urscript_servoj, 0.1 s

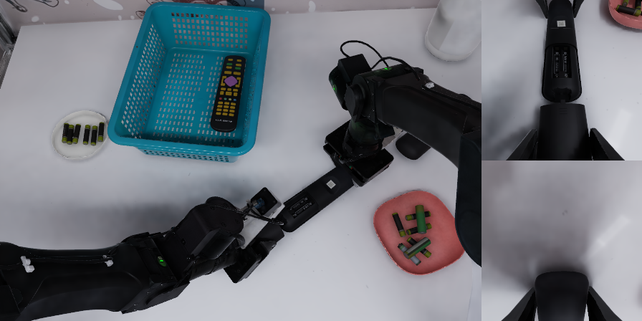R joints 19 121 87 -55 1 69, 369 -183 14, -2 0 -100, -78 -62 1, 47. L joints -53 97 35 20 -1 -1, 239 -16 34, 45 -58 -68, -79 -61 0, 49. Camera 10 -15 724, 47 4 -88, 3 -100 -3
servoj([0.3238, 2.1173, 1.5150, -0.9683, 0.0129, 1.2072]) # right
rq_move(117) # right
servoj([-0.9249, 1.6880, 0.6140, 0.3442, -0.0213, -0.0243]) # left
rq_move(112) # left

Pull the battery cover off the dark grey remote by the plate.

servoj([0.3229, 2.1171, 1.5264, -0.9802, 0.0127, 1.2060]) # right
rq_move(231) # right
servoj([-0.9240, 1.6871, 0.6142, 0.3420, -0.0186, -0.0255]) # left
rq_move(238) # left
